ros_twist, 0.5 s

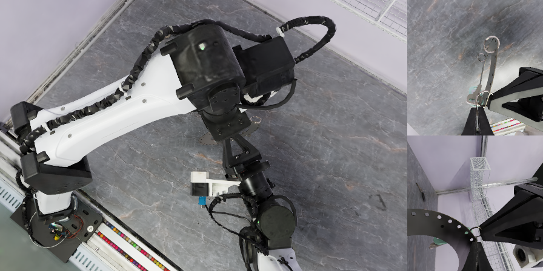R 333 64 198, 49 85 20, -1 -22 98, 2. L 341 89 225, 13 -2 -99, -47 -88 -5, 1. Camera 169 7 769, 22 16 -96, 58 -81 0

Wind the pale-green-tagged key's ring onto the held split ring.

right_twist: {linear: {x: 0.001, y: 0.000, z: -0.001}, angular: {x: 0.00, y: 0.00, z: -0.01}}
right_gripper: {position: 0.000}
left_twist: {linear: {x: 0.003, y: 0.000, z: 0.012}, angular: {x: -0.04, y: -0.08, z: 0.00}}
left_gripper: {position: 0.000}
